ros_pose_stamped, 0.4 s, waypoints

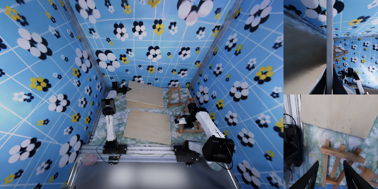R 180 -292 120, -3 20 -98, 100 9 -1, 60. L 590 215 146, 35 -90 -25, -3 -27 96, 8. Camera -114 48 905, 64 3 -77, 1 -100 -3
right_pose: {position: {x: 0.1796, y: -0.2917, z: 0.1197}, orientation: {x: -0.672, y: -0.734, z: -0.063, w: 0.078}}
right_gripper: {position: 0.0598}
left_pose: {position: {x: 0.5901, y: 0.2149, z: 0.1461}, orientation: {x: 0.784, y: 0.095, z: 0.150, w: 0.595}}
left_gripper: {position: 0.0081}

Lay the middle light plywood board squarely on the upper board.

right_pose: {position: {x: 0.1795, y: -0.2915, z: 0.1199}, orientation: {x: -0.672, y: -0.734, z: -0.063, w: 0.078}}
left_pose: {position: {x: 0.5818, y: 0.2121, z: 0.1395}, orientation: {x: 0.789, y: 0.106, z: 0.120, w: 0.593}}
left_gripper: {position: 0.0000}
